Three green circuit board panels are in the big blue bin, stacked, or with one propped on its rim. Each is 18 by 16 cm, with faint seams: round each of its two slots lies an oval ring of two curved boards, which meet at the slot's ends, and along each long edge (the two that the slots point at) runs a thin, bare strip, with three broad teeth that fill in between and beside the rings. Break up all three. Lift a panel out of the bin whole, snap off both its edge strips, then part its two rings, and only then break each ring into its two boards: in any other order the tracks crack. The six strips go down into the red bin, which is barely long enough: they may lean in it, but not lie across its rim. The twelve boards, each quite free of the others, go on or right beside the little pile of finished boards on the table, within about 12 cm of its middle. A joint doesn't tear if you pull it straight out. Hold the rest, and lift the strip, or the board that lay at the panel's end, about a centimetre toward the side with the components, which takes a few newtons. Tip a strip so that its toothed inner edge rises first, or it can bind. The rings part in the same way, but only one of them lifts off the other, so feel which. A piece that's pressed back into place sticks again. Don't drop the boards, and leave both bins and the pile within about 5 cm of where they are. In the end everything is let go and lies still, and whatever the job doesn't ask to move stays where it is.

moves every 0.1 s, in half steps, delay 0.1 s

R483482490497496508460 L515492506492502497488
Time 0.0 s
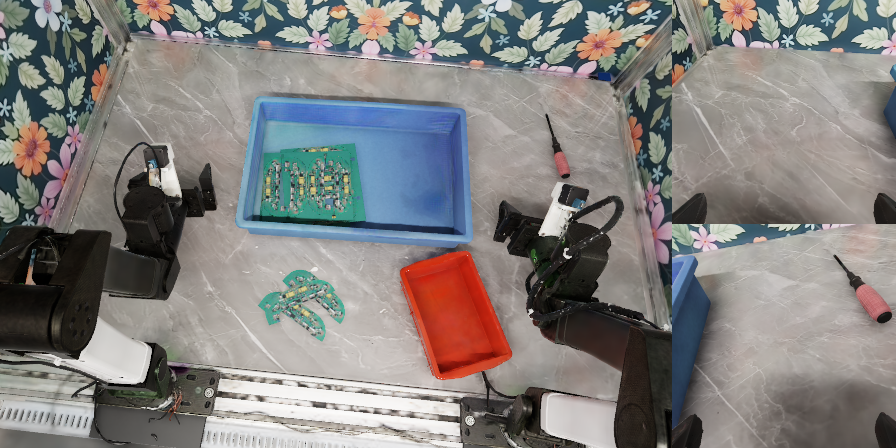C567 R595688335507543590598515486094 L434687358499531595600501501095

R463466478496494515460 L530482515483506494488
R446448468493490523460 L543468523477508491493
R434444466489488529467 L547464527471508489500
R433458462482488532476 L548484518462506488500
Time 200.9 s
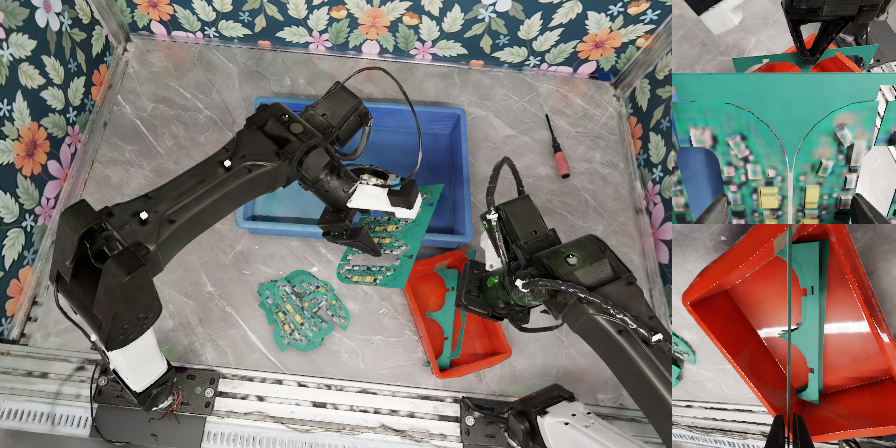C567 R556676289478597507594523473002 L523660310565567465453500412068

L505490507521516487500
L505490507515510492500
L505490507511506493500
L505490507507502495500
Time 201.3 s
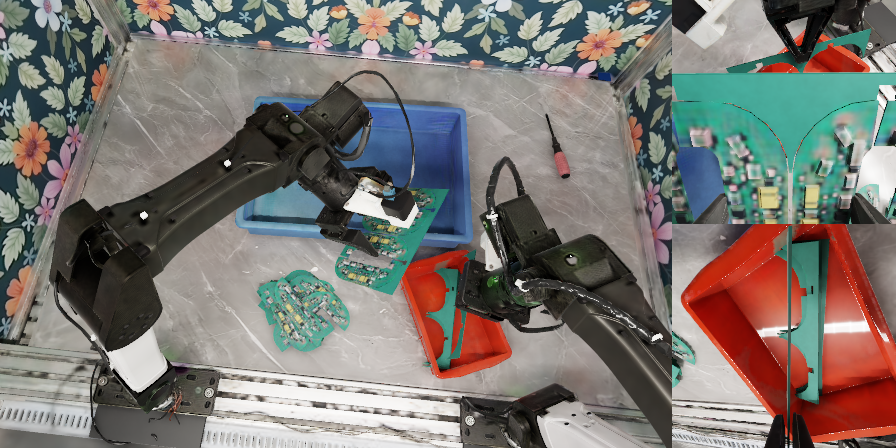C567 R556676289478597507594523473002 L523660310565567465447507415068

L505490507505500495500
L503490506
L502490504
L500492504
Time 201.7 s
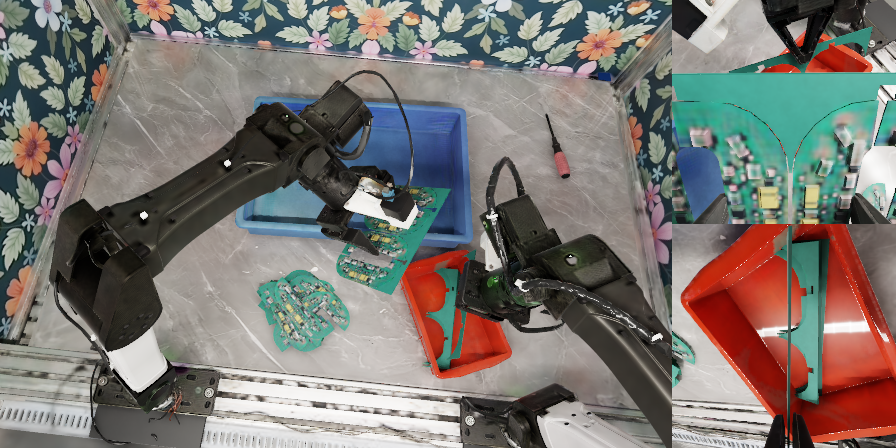C567 R556676289478597507594523473002 L524660311566567466447510416068

L500492502
L500492502
L500494502
L498494502
L498496500
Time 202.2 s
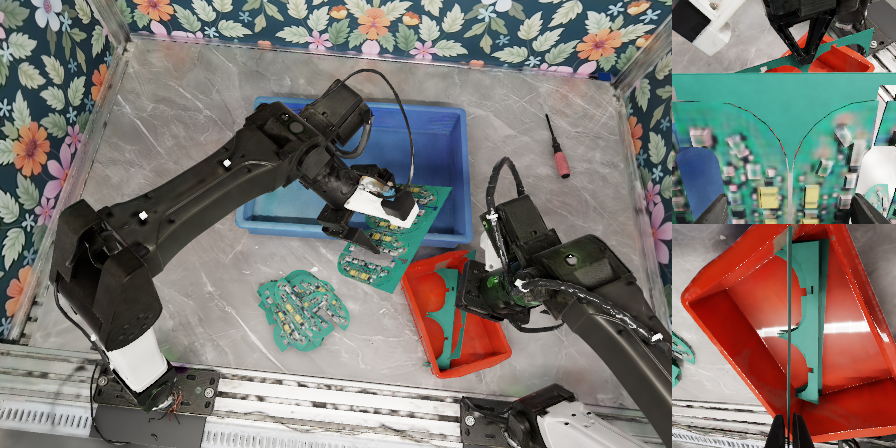C567 R556676289478597507594523473002 L524659311566567467447511416068

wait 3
R500508500
R500518500
R498536502
R495548509
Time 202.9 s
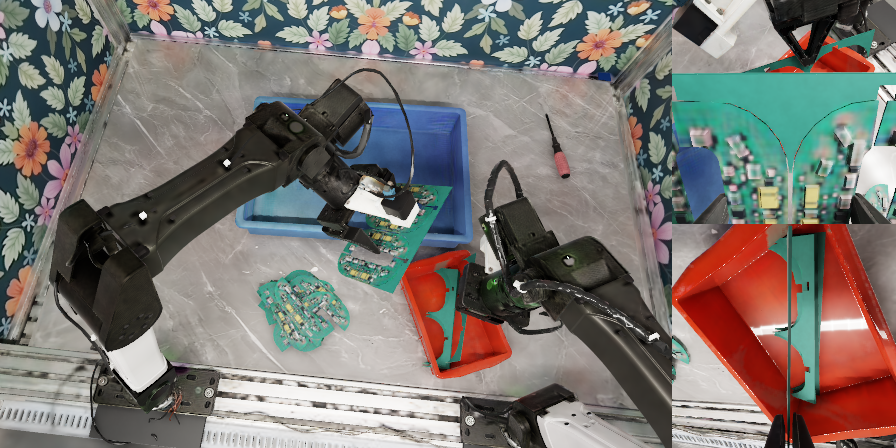C567 R557679287479598504594521472002 L524659311566567467447510416068

R491558513
R488560520506500503499
R484554522508500503499
R479544525508500503499
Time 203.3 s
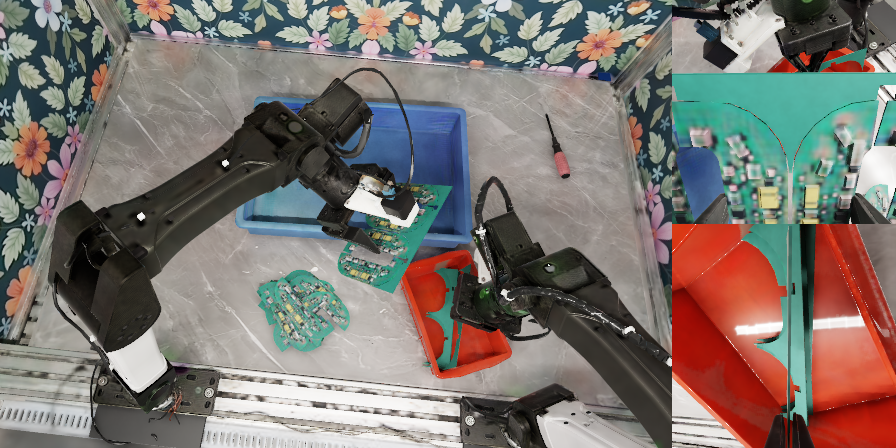C567 R557689286480598502594520472002 L524659311567567467447511416068

R479532525511500505499
R481524524509502505499
R484514520508504503499
R488506518506504503499
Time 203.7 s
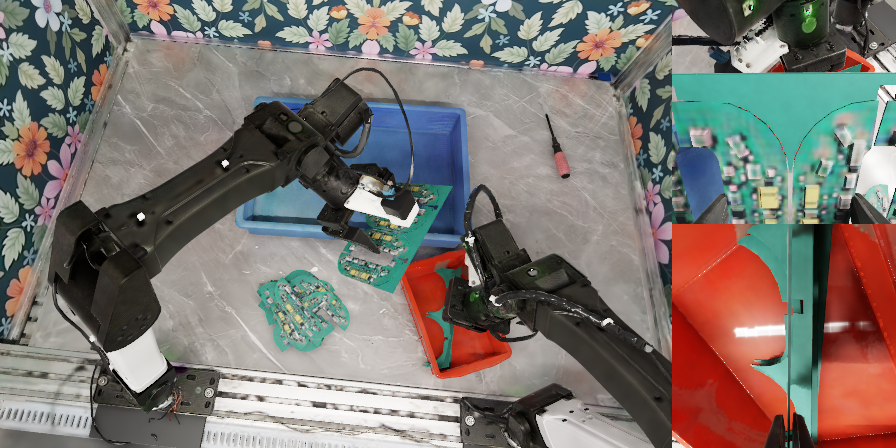C567 R555694288479598504594521474002 L524659311567567467447511416068

R489500513504504502517
R493500511504504502517
R495500509502504502513
R495500509
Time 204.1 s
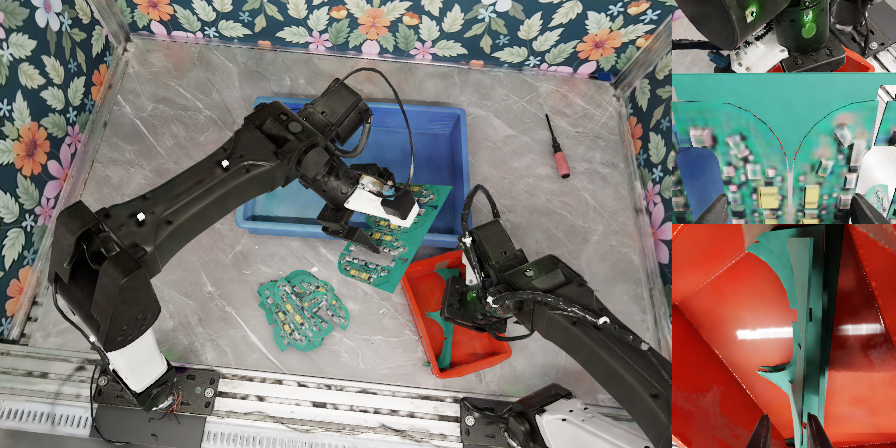C567 R554694288478597505594522474017 L524659311567567467447511416068

R495500507
R496500504
R502488502
R510476499
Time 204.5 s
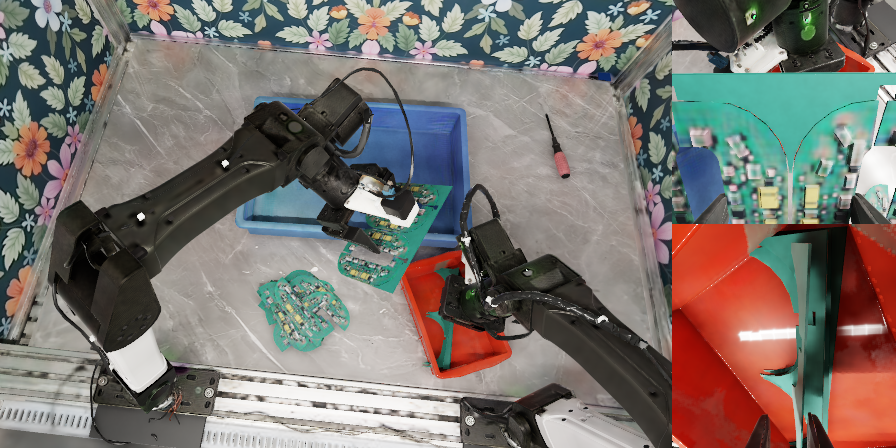C567 R554695289478597506594523473017 L524659311567567467447511416068

R518448498
R524420497504500502500
R511390507511502511522
R499378508514504516522
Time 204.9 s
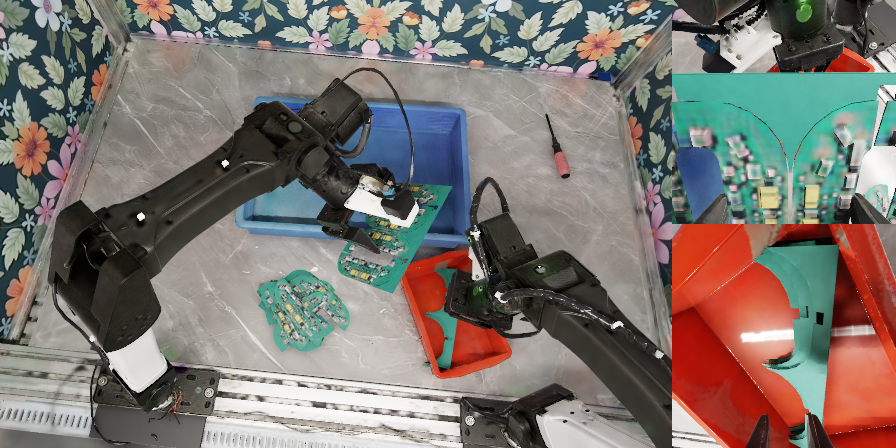C567 R556686291477597510593525472028 L524659311567567467447511416068

R479376513517506524512
R464376516520510530500
R452374522520514536500
R448372524523516540500
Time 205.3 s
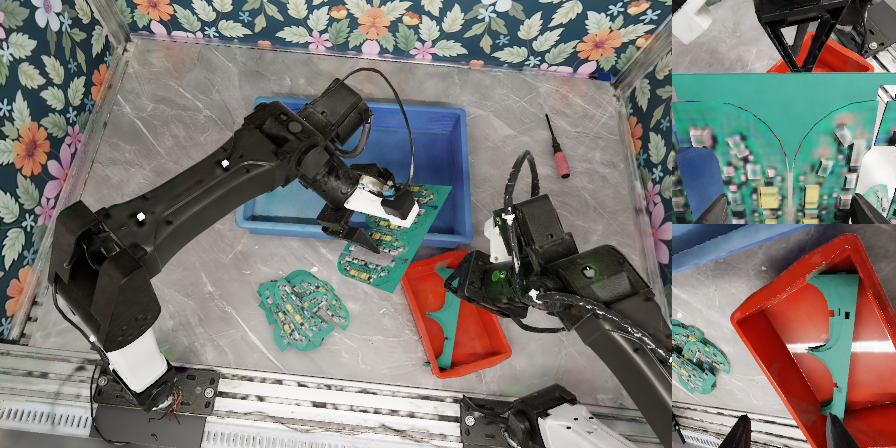C567 R552667295467592523587539471039 L524659311567567467447511416068

R443368531525516541500
R441366533527516543500
R440372539529516541500
R439376543531516541500
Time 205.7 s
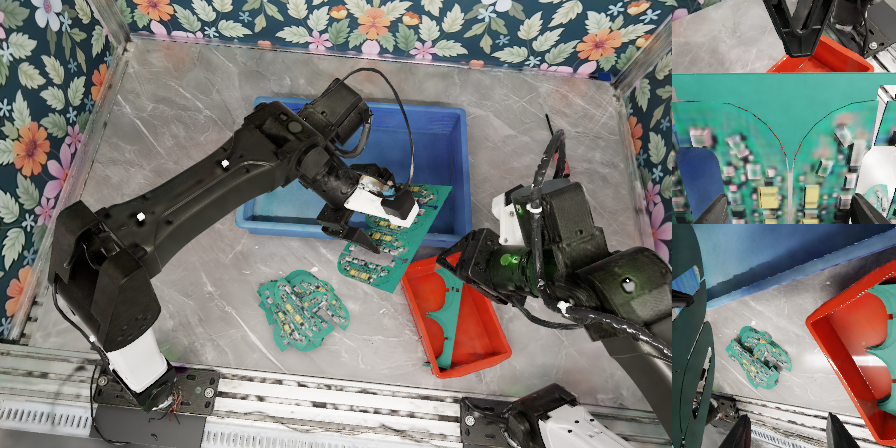C567 R544650299454581536576557470039 L524659311567567467447511416068

R445414543526512533500
R451444544521510526500
R461474541516508516500
R464496540511506511500
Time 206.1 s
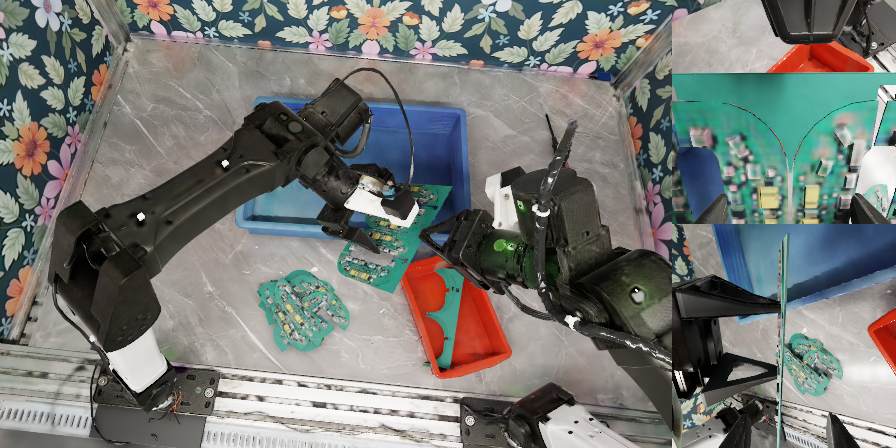C567 R536642304446572544567568472039 L524659311567567467447511416068

R474508535509504507500
R479510531509504505500
R490504517506502501482
R498504504502502498482
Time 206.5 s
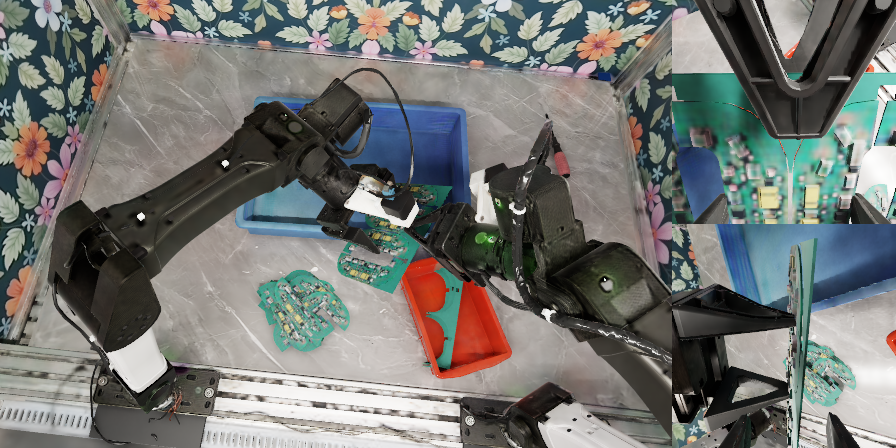C567 R533646306446571544566569470032 L524659311567567467447511416068

R502500502502502498490
R502498502
hold
R502498502
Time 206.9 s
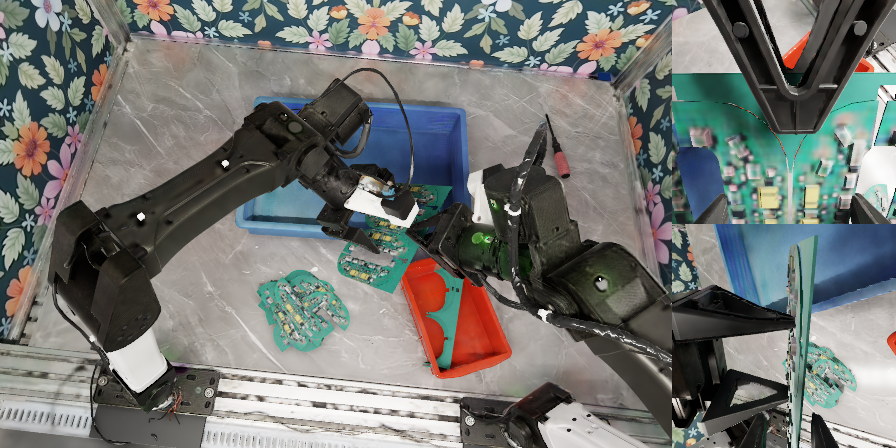C567 R533647306446572544566568470022 L524659311567567467447511416068

hold
R502498502502500500478
R502498502502500500478
R500498500502498500493
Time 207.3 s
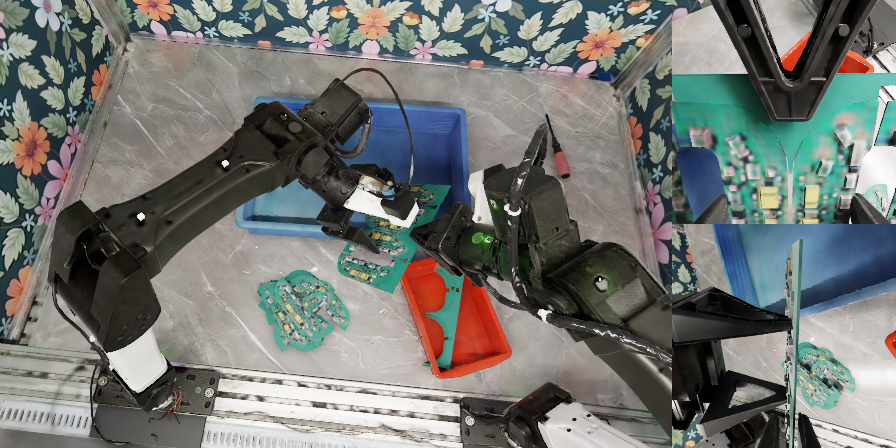C567 R534647306448573545567567469002 L524659311567567467447511416068

R498494502
R498494502
R498494502
R496492504504498504499
R493488505505498505499
R487484506507498507499
R483478508509498511499
R483472510510498513499
R481466510512496517499
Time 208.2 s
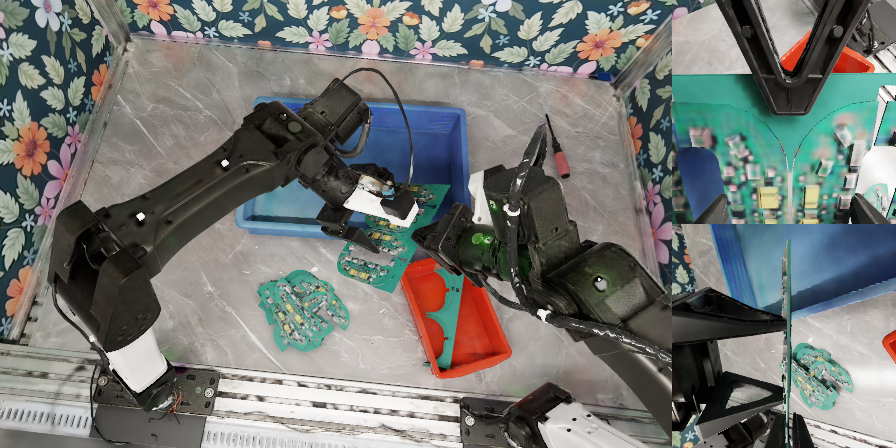C567 R533647307447572545567568469002 L524659311567567467447511416068

R481464508512496517499
R481462508512496519499
R487470506510498515499
R492482501503500510499
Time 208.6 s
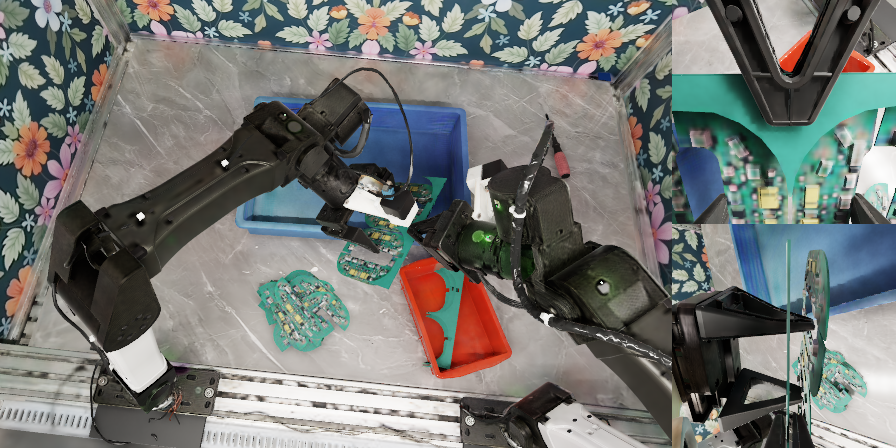C567 R531643308442566548563573475002 L524659311567567467447511416068

R496492500501500506499
R498496500
R498496500
R498496498
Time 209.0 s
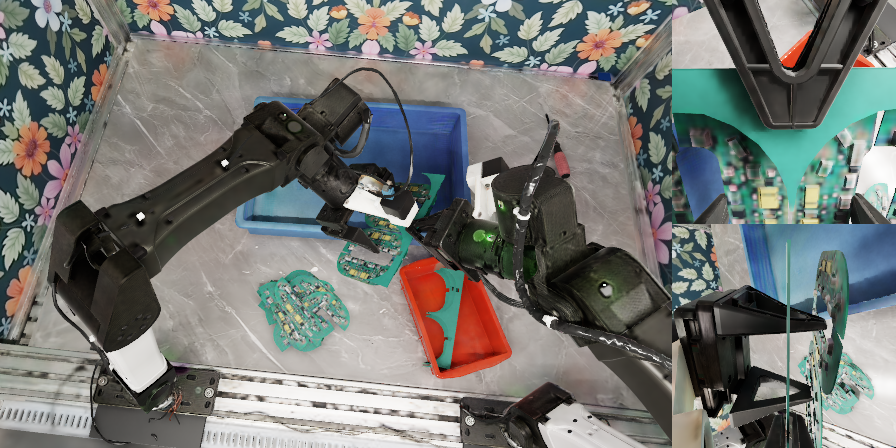C567 R531643308441565548563574476002 L524659311567567467448511416068

hold
hold
hold
hold
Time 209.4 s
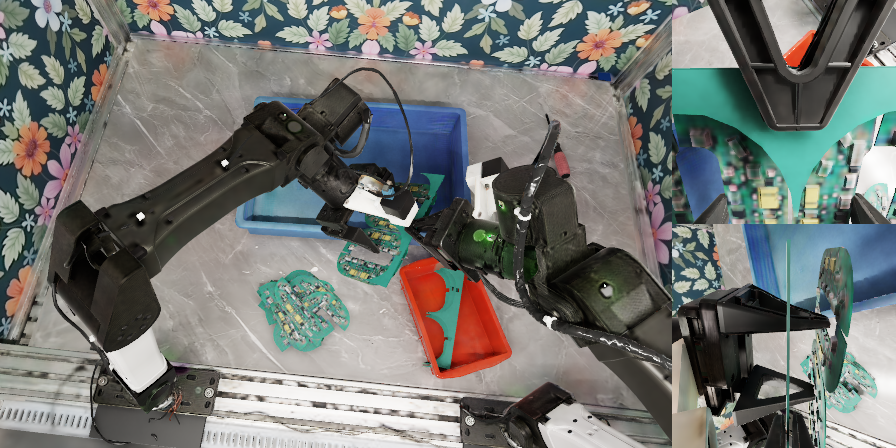C567 R530642308440565548561575475002 L524659311567567467448511416068

hold
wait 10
R515486488 L478508501501492506500
R529474476 L456518501501484510500
R542484467498500496499 L430524502502476516500
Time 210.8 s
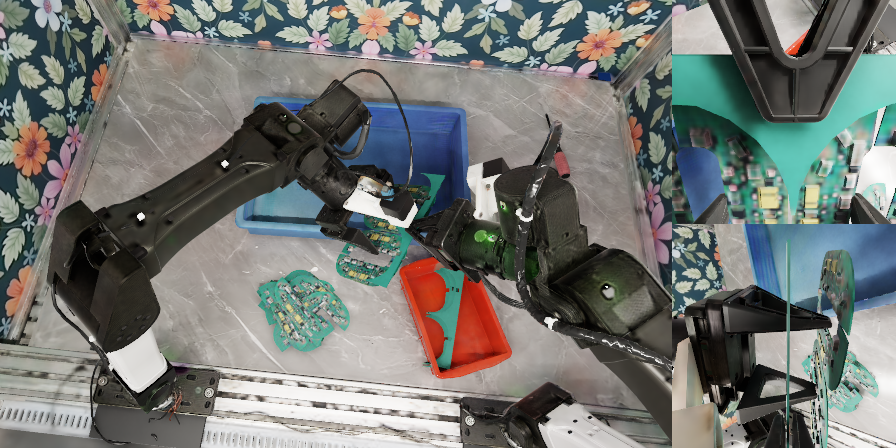C567 R532641307440564548561575475002 L522661309565568466448507415068

R548498460495496493499 L419518512506468517500
R542510463495494491499 L424512521510468517500
R538536465488490483499 L424518521510468519500
R534562464481486476499 L422526521509468521500
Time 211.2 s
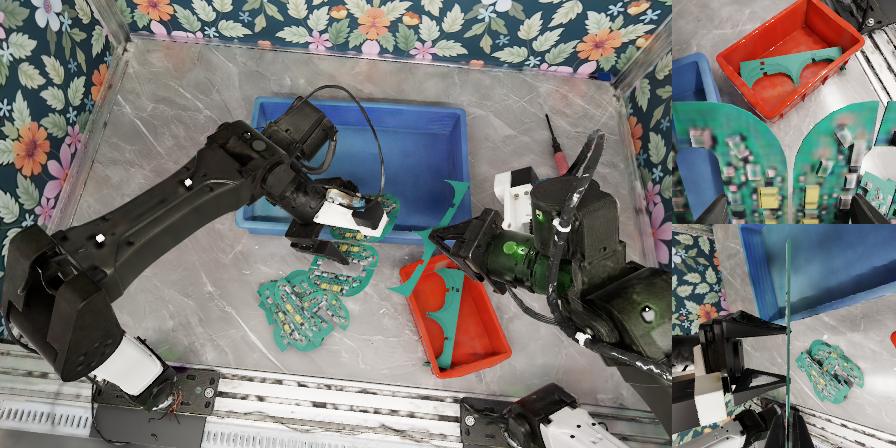C567 R539640303442565549562574474002 L509664309563573475460503408068

R530574466477484475499 L424528521507468521500
R532582466474484469499 L420526522507466521500
R532584466472482467499 L416522520507466521500
R532578468474482469499 L420520518507468521500
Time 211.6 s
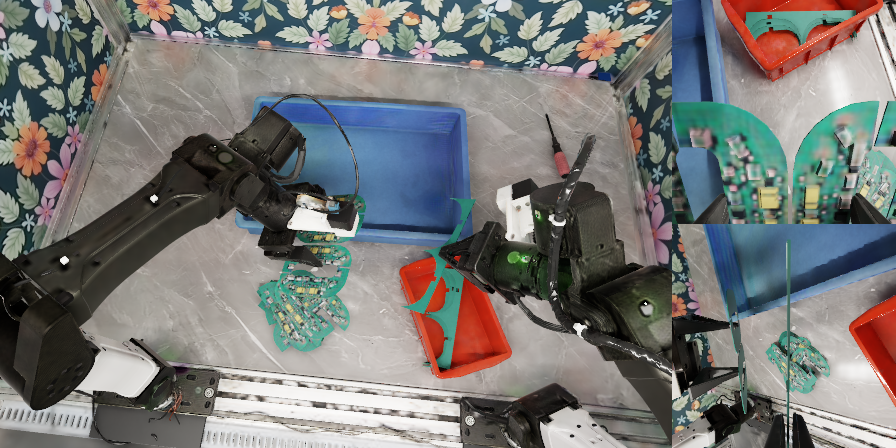C567 R543649299448576539571564472002 L497668309559580485475500403068

R536580468474484467499 L415518516505468524500
R540580465474484465499 L409518513501468524500
R538574467476486465499 L410518509499470524500
R542576467473486463499 L406518507499468526500
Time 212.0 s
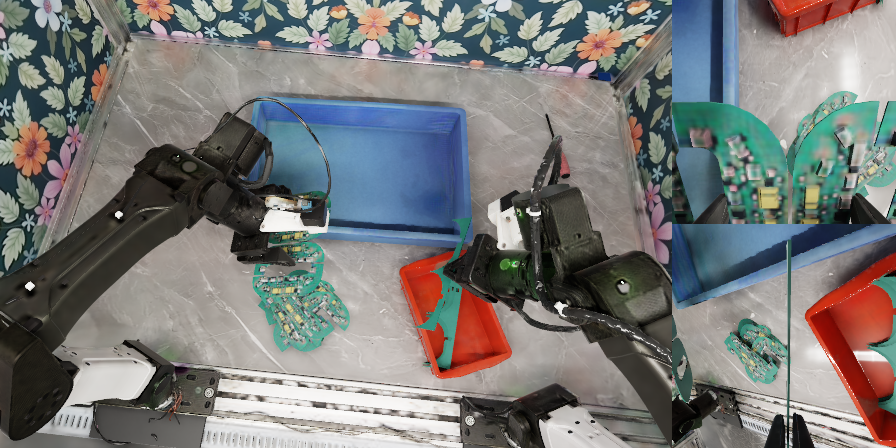C567 R547660296456586526581551471002 L485670311553585494491499400068

R546578466473486463499 L406520503497468527500
R544574467474486465499 L408520503497470527500
R542566467476486467499 L406520503497470527500
R539556471478488468499 L403520501495470527500
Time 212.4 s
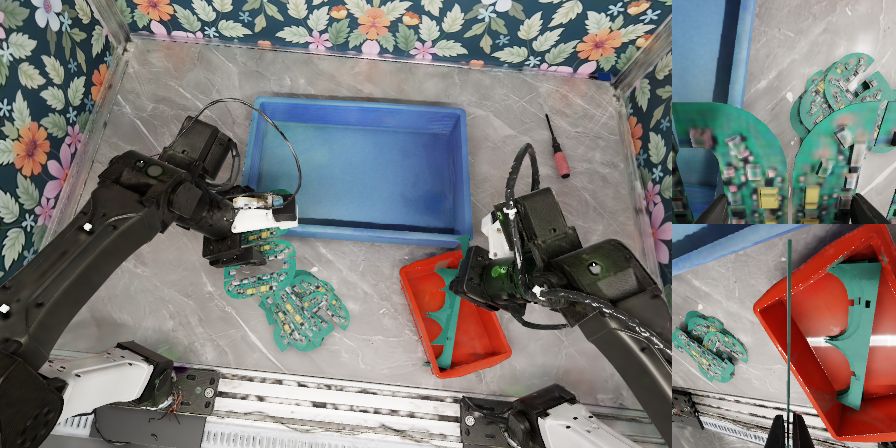C567 R551669293467593515589536471002 L472672312545589501506498400068

R535548474481488472499 L407520499495472527500
R527534477484492480499 L405526497493472527500
R522522479488494485499 L405532495493472527500
R516512480491496489499 L411532496493474527500
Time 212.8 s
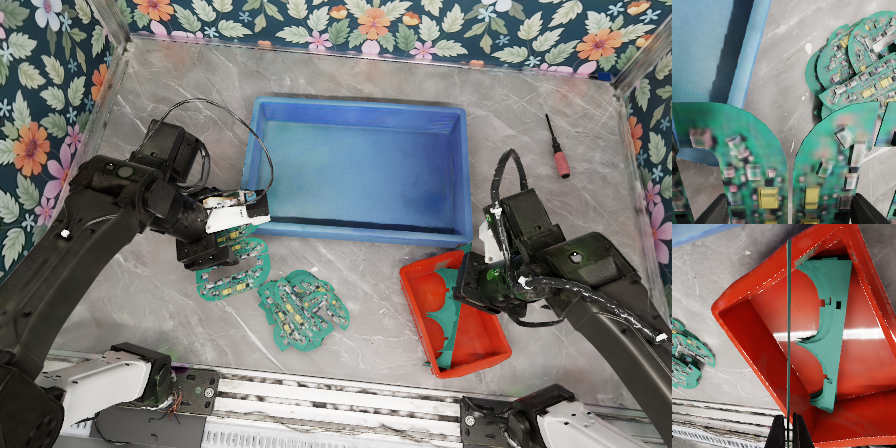C567 R554674292474596511592528473002 L459676313536593504523496403068

R514510480491496491499 L413536496493474527500
R512510482489496491499 L413542498493474527500
R512510482489496491499 L417542498493474527500
R510508483491498493499 L415544500493474527500
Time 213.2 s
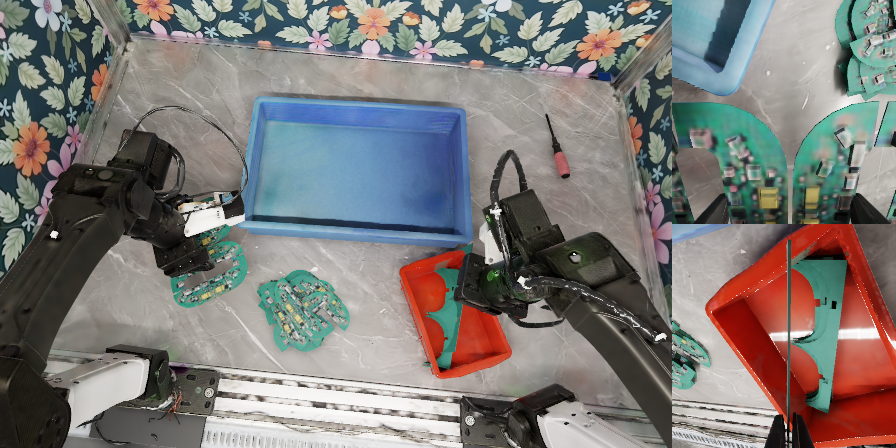C567 R555675291476597509593526473002 L447682312526597504538494408068

R507504489493498495499 L414544506493472527500
R505500493 L416544506493474525500
L416552504491474525500
L416556504489474527500
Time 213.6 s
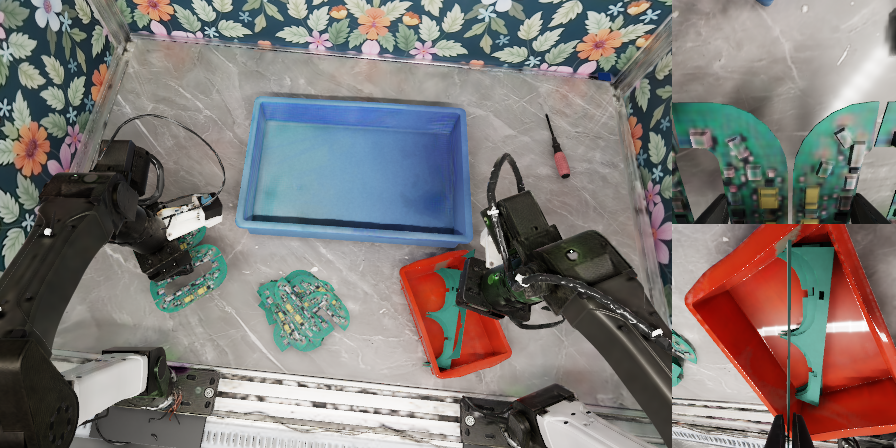C567 R556675289478597506594522474002 L437688312516599503551494414068

R498498504 L432546502491480523500
R496498504 L448546504494486519500
R496498504 L462546504498490514500
R496496504 L472552503497494512500
